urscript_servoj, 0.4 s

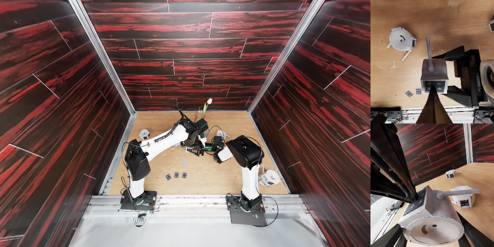R joints 27 122 41 81 -63 24, 294 16 110, 0 100 -2, 91 0 -41, 72. L joints -50 111 104 -75 -10 -48, 280 23 163, 22 1 -98, -1 -100 -2, 0. Camera -58 26 795, 63 4 -78, 5 -100 -1
servoj([0.4678, 2.1362, 0.7171, 1.4201, -1.0970, 0.4205]) # right
rq_move(60) # right
servoj([-0.8651, 1.9346, 1.8073, -1.3066, -0.1687, -0.8383]) # left
rq_move(255) # left

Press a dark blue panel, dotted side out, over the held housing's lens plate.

servoj([0.4673, 2.1389, 0.7198, 1.4339, -1.1009, 0.4198]) # right
rq_move(171) # right
servoj([-0.8534, 1.9249, 1.7358, -1.2181, -0.1565, -0.8246]) # left
